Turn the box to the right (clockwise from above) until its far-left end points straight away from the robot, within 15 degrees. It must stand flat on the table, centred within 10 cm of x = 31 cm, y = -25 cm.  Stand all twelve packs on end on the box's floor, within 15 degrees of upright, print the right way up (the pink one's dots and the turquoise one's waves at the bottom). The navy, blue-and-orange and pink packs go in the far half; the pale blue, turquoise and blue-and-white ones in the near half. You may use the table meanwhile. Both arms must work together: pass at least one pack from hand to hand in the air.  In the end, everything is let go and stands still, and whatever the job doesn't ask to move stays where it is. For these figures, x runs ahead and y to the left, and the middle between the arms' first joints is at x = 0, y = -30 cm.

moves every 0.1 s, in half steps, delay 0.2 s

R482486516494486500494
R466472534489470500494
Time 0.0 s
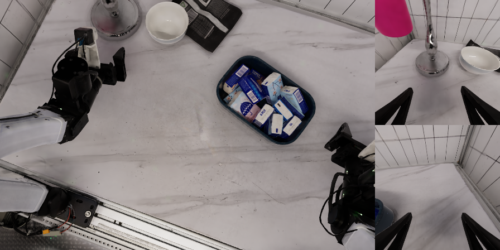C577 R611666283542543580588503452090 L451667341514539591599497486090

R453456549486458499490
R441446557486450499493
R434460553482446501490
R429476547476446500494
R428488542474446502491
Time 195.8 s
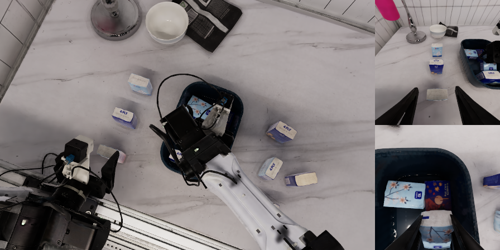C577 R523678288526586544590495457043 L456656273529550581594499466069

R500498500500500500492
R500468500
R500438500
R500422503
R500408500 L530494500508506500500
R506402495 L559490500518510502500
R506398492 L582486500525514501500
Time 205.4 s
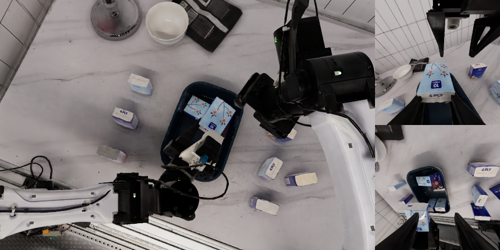C577 R539641287474596509577526442064 L516646284550526583580523445042

R532478487510492502500 L478524491460490521490
R535490470512480495500 L478518488454488521504
R539494456515468489500 L475512488450486519500
R543494447519458482500 L468518489447486522490
R544494451524454478500 L462526489447484525490
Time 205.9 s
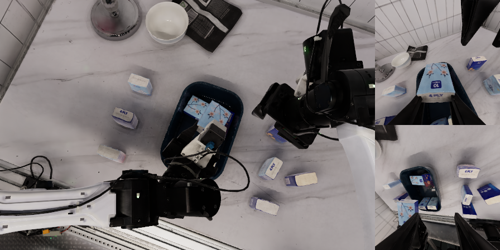C577 R547641281474596507580526446064 L515645281542548577582516445042

R544498454525452477500 L461530490447484528504
R547502457525450474500 L462536489446484530500
R550502460525450474500 L462536486445486532490
R548502464525452474500 L462532486446486530490
R538496479522464480500 L468528486459490524504
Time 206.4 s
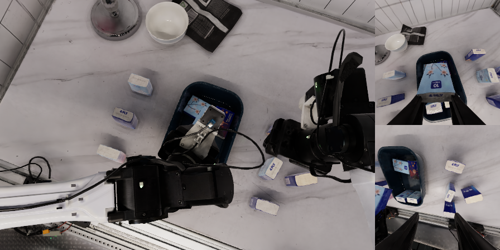C577 R554644268483598508594518472064 L511645280531573561585507448042

R524490497518476487500 L468526486458490522500
R515488511514486492500 L469524485455488525490
R511490512512492495500 L472518488449486525490
R510490507507496496500 L472518485447486525504
R508490506507498496500 L464520479445486526500
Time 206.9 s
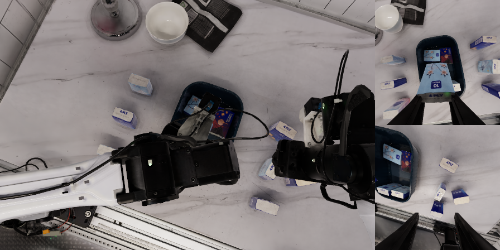C577 R557645265489599513598513488064 L508645278519589542588503453042

R508488506506498497500 L463518477444486527500
R507488505507498499500 L463518474444486527490
R504490504506498500500 L463516474444486527490
R501490504 L467522476457490524504
R500494503 L475526479470494517500
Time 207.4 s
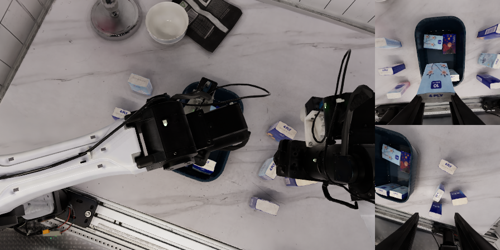C577 R559644265490598514599512489064 L505646277508599515592499461042

L481530482480498513500
L485532489485498511490
L486532494488498511490
R499498501 L487526498493498510504
L493518501494498508500
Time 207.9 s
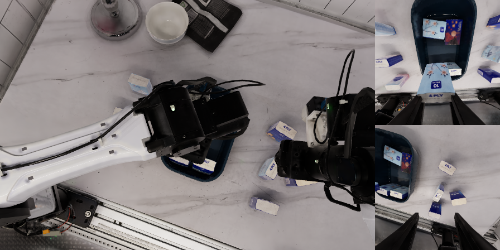C577 R559644265490598515599512490064 L502649274503600505593499463041

L491516502494498508490
L491516502494498508490
L491516502494498508490
L493514501494498508490
L493510498495498507490
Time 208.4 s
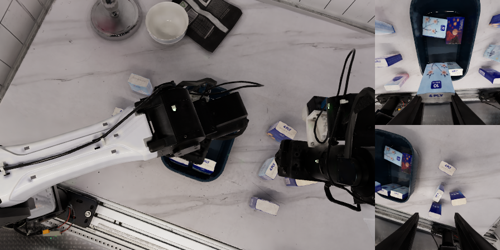C577 R559644265490598515599512490064 L502650274502600504593499463042

L494504497
L496498498
L499496499
hold
L501496501
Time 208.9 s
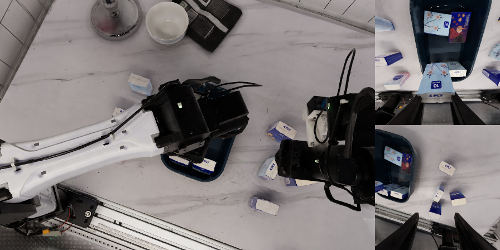C577 R559644265490598515599512490064 L501651274499600502593502464042

L501496501
L501496501
L501496501
L501496501
L501496501
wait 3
L501500501494500500490
L500500503489500502490
L500502503484500504490
L500510500481502509490
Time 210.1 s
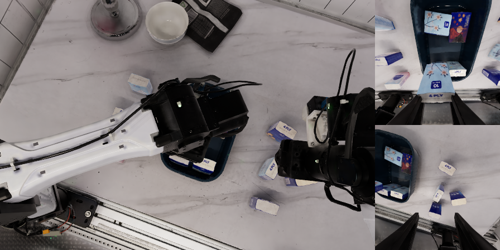C577 R559644265490598515599512490064 L501650275500600501594500465042

L497516494484504509490
L496516490488506508490
L493536490493506507490
L495558491494504505490
L496580493496504504490
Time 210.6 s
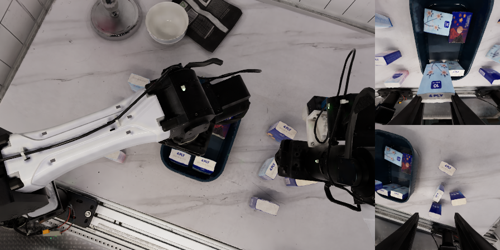C577 R559644265490598515599512490064 L502650276498600494594500466042

L499582496
L508558500
L511550503500504494490
L510546502
L504548499
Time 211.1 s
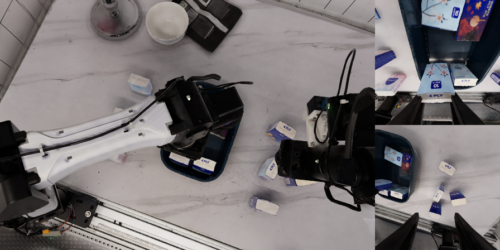C577 R559644265490598515599512490064 L501662275496600493594501466042

L501544499
L504538499
L500538497
L500532497
L497534497498504504490
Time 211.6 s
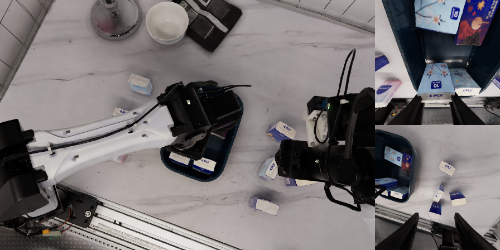C577 R559644265490598515599512490064 L502667275498600493594500466042

L496536496498504504490
L493540495497504506490
L492536494497504506490
L493530495497504506490
L493524495498504504490
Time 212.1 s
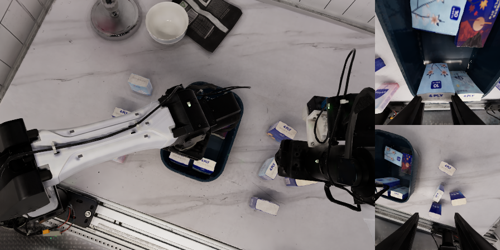C577 R559644265490598515599512490064 L502670275498600493594499466042

L493522495497504506490
L493522495497504506490
L493522495497504506490
L493520495498504504490
L494512497
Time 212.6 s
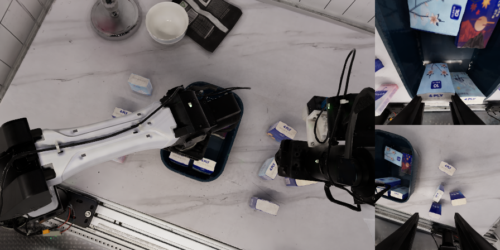C577 R559644265490598515599512490064 L502671275498600493594500466042

L499504499
hold
hold
L500500500500500500516
L500500500500500500516
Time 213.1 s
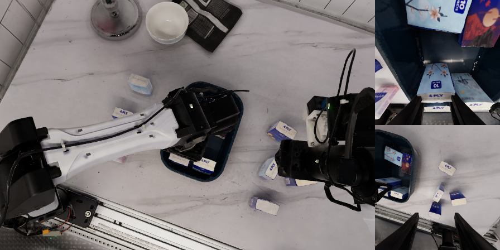C577 R559644265490598515599512490064 L501673275496600493593501465042

L499500499500500500511
L499500499
hold
hold
L501460499
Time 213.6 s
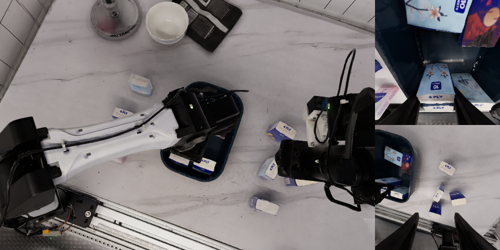C577 R559644265490598515599512490064 L501673275496600493593501464056

L501422499
L501408501
L497414500
L490440504498486504500
L490452512498472504500
L498464524501458501500
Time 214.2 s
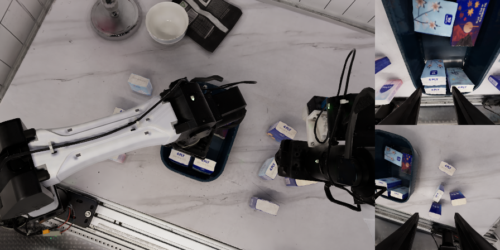C577 R559644265490598515599512490064 L503663276497600493594501465056

L500480533501448501500
L503490535501442504500
L507494537501440504500
L510494537501438504500
L508492539503438503500
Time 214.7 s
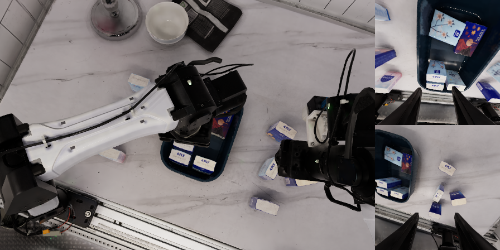C577 R559644265490598515599512490064 L504659281498600493600501491056

L506490538503438503505
L506490538503438503505
L506490538503438503500
L507492540503438503500
L504494540504438504500
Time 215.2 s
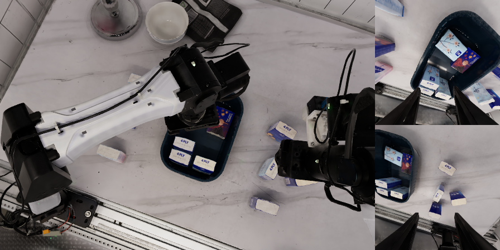C577 R559644265490598515599512490064 L506659288500600494596502526061

L504494540504438504500
L503494541503436506500
L503492541503436506500
L501494543503436506500
L498494540504438507500
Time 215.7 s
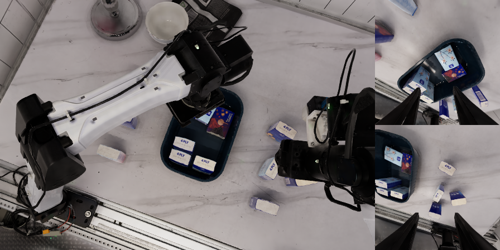C577 R559644265490598515599512490064 L509658296502600495581501559061

L497494535504440507505
L497494532503444506505
L495496527501452507500
L491502519501466507500
L488508511501478507500
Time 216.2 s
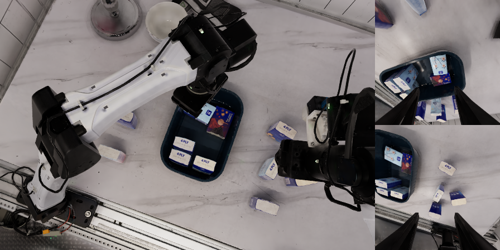C577 R559644265490598515599512490064 L511658302502600498558501582065

L487514504500486506500
L487518504500490506500
L491516505501492504500
L494506508503492500500
L495502510503494500500
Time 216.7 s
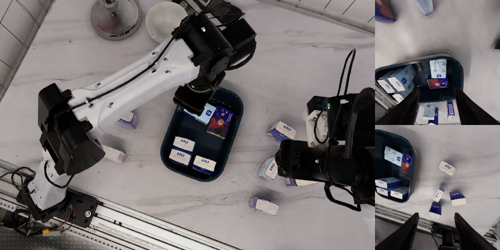C577 R559644265490598515599512490064 L510661303499600497552503586065

L494498508503494500500
L494492508503494500500
L495492507503494500500
L494492505503494500500
L494492505
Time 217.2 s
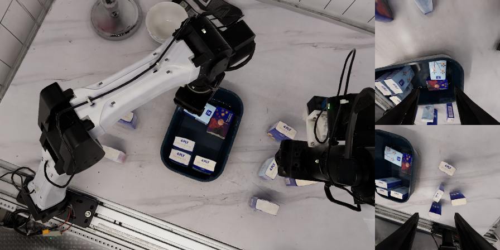C577 R559644265490598515599512490064 L511662303500600497551503586065

L496492504
L496492501
L497492500
L499492499
L499492499
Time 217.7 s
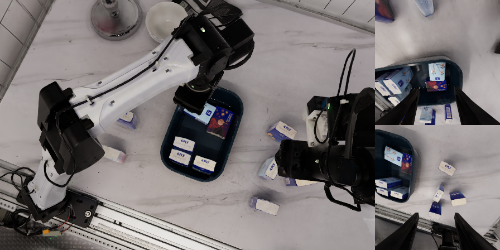C577 R559644265490598515599512490064 L510662304499600498549503587065

L499492499
L500492500
L500494500
hold
hold
hold
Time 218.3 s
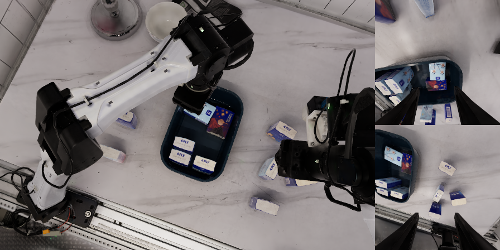C577 R559644265490598515599512490064 L510662304499600498549502587065

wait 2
L503510494
L508520488500500497500
L509542486
L513558491
L517566498503500494500
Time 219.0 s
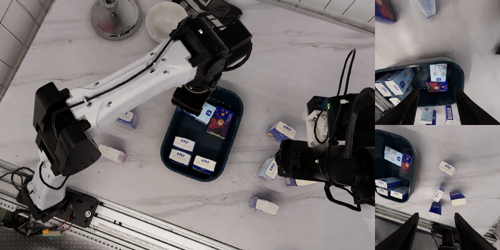C577 R559644265490598515599512490064 L508664303498600497548503588065

L523568501505500493500
L524546502505500493500
L524536505505500493500
L521534505503502494500
L511542500
